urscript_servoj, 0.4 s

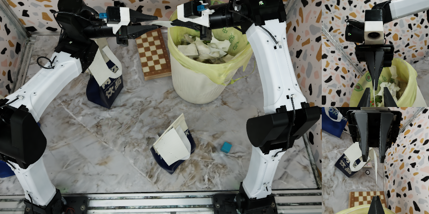R joints 9 118 135 -64 -61 -78, 438 -84 376, 19 91 -36, 85 3 53, 0. L joints -22 114 99 30 70 18, 417 -24 401, -3 -100 9, -85 -3 -53, 18. Camera -21 -40 843, 42 0 -91, -2 -100 -1
servoj([0.1615, 2.0624, 2.3549, -1.1122, -1.0562, -1.3537]) # right
rq_move(255) # right
servoj([-0.3767, 1.9978, 1.7345, 0.5158, 1.2181, 0.3168]) # left
rq_move(205) # left

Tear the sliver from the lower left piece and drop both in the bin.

servoj([0.1615, 2.0594, 2.3550, -1.1122, -1.0562, -1.3537]) # right
servoj([-0.3733, 1.9842, 1.7304, 0.5119, 1.2202, 0.3124]) # left
rq_move(201) # left
